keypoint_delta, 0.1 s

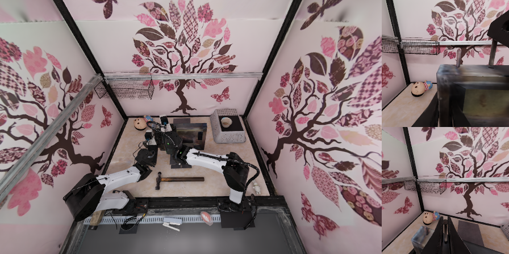R -158 511 480, -33 -15 93, 94 3 34, 10. L -223 609 475, -2 -17 99, 100 1 2, 18. Camera 899, -1 76 65, 100 1 0

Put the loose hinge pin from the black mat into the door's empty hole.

R501505500507502503489501497 L500500500482500500518500501
